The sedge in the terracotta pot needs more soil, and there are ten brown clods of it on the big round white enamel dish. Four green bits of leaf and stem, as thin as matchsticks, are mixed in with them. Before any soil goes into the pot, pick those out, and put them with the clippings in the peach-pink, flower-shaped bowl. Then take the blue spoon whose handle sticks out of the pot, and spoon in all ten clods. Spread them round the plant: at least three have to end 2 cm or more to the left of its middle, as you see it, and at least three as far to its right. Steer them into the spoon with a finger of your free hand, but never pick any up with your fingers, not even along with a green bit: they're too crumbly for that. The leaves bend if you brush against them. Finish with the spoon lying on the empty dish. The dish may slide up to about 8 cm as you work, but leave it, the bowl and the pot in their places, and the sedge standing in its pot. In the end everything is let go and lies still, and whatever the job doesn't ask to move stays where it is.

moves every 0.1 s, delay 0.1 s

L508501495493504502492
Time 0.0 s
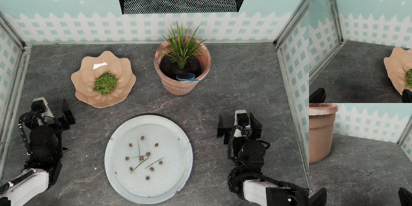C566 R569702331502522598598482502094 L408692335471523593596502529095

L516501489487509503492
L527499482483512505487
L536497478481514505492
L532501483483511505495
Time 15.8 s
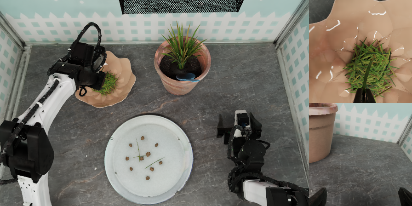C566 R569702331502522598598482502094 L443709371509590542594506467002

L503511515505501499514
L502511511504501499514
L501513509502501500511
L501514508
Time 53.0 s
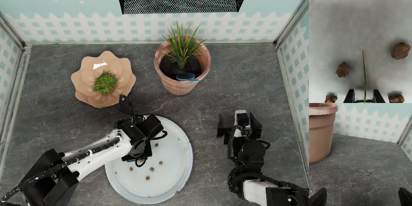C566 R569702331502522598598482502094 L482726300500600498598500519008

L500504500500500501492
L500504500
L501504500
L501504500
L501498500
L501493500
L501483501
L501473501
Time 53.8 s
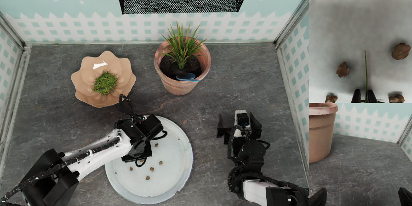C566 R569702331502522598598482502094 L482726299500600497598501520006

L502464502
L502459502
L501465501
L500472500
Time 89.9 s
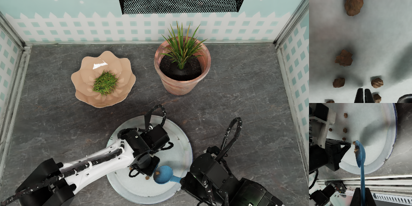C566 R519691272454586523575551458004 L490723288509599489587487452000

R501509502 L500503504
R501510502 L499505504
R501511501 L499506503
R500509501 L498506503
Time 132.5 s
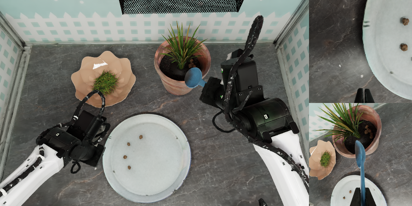C566 R534654328478575562590540483004 L447706297504599510593500464000

R485491460496502506497
R487494463495502505497
R488499461494502505497
R487505460493503504497
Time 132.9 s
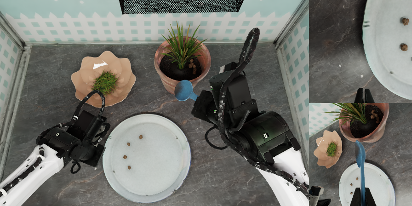C566 R528652318474576559588544481004 L447706297504599510593500464000

R489506463493502504497
R489507463493502504497
R489508463493503505497
R490509466494503504497
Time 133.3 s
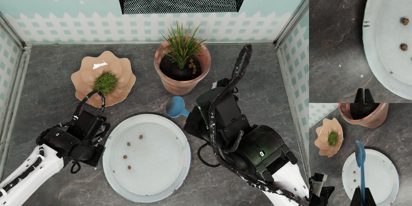C566 R521655305471580552586546478004 L447706297504599510593500464000

R489510465493503504497
R490512466493504504497
R491512469494503504497
R491515468494503504497
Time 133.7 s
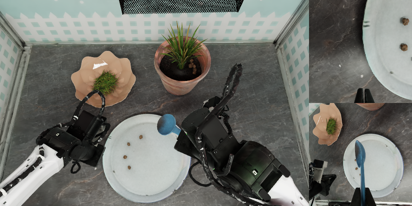C566 R515659294468583546584547474004 L447706297504599510593500464000

R490516469494503505497
R490514472494503505497
R488516474494504506497 L507504500498501500500
R485517475495504507497 L514508500496503499500
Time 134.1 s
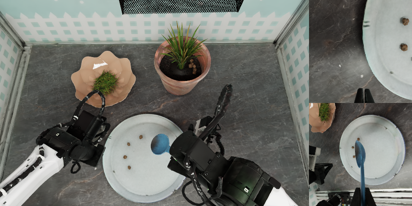C566 R511666284466585539583547470004 L448706297504599509593500464000

R486517477496503506497 L517509500495504499500
R484519480496503507497 L526513497495505498500
R483521483496504507497 L535516494495505497500
R484522484496503507497 L536516493495505497500
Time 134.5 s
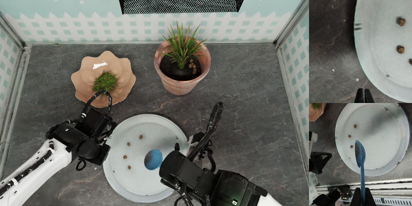C566 R507674276463587534581548467004 L453710297505600504591497459000

R482525489495503508497 L536518492494504496500
R481526493495503509497 L535517491494503496500
R482521495495501509497 L530515491495502496500
R482518500494500510497 L526513490494503496500
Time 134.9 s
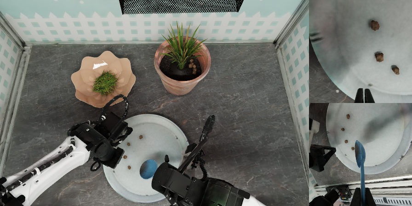C566 R503685273461587530578548461004 L464717294507600496589492454000

R483514505493499510497 L521511491494503496500
R486512506494499509497 L517508492495503497500
R490513505496498506497 L512510493496502498500
R492512501498497505497 L507511494
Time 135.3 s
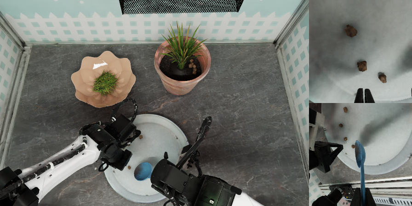C566 R501689274457586526575551457004 L468719293510599492587488453000

R494511500499497503497 L504512496
R495507501499498502497 L502511496
R496506501500498502497 L500512494
R497507501 L499513492
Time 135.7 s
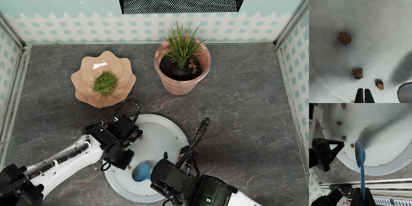C566 R500692274455586525574551457004 L470721294511599493587487453000

R498509501 L497515491
R498509501 L497516490497500502500
R498508501 L497515490497500502500
R498506501 L497512491
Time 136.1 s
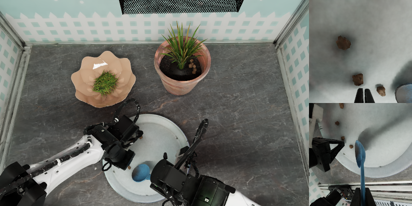C566 R500695274455586525574551457004 L470723294511599493587487453000

R498503501 L497510491
R498501501 L497508490
L496508490497501502500
L496508489497500502500
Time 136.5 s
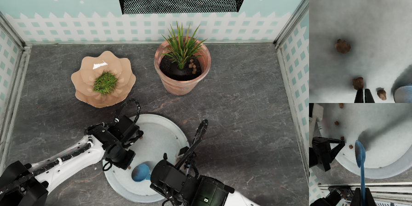C566 R499695274454585525574552457004 L470724294512599493587487452000

L496508489497500502500
L497507490497500502500
L499503495
L499501498
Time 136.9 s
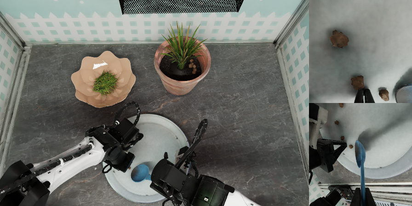C566 R499696274454585524574552458004 L470726292510599491587487453000

hold
hold
R502505499 L498501499
R503511498 L496502499
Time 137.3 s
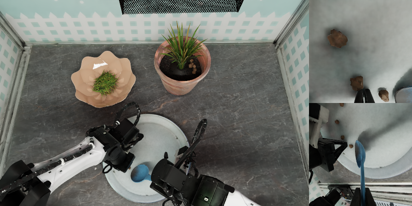C566 R499696274454585524575552459004 L469726292510599491587487453000

R503509498 L497501499
R502506499 L498500501
R503505499 L511500493
R503504499 L523501485
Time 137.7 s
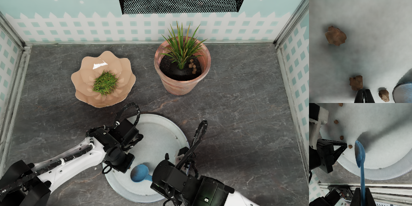C566 R499697274452584525574554459004 L469726291510599491587487453000

R503504498 L535501478
R503504498 L528501485
R502501499 L519497493
R501499500 L519494491498499496500
